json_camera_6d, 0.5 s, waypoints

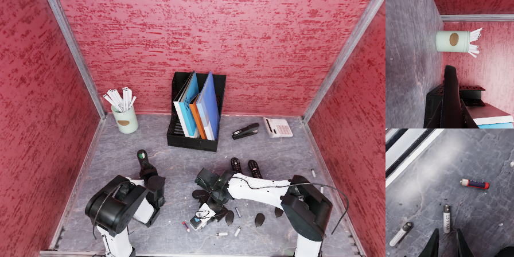R 53 354 841, -29 79 54, -70 -56 44, 22. L -199 155 913, -38 -62 69, -4 -73 -68, 20. Camera 910, 1 -65 -76
{"right": {"position": [0.053, 0.354, 0.841], "rotation": [-0.656, 0.251, -0.712, -0.697, -0.562, 0.444], "gripper": 0.022}, "left": {"position": [-0.199, 0.155, 0.913], "rotation": [-0.926, 0.282, -0.251, -0.039, -0.733, -0.679], "gripper": 0.020}}

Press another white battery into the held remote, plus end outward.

{"right": {"position": [0.055, 0.370, 0.859], "rotation": [-0.652, 0.257, -0.713, -0.706, -0.548, 0.448], "gripper": 0.024}, "left": {"position": [-0.199, 0.155, 0.913], "rotation": [-0.926, 0.282, -0.251, -0.039, -0.733, -0.679], "gripper": 0.000}}
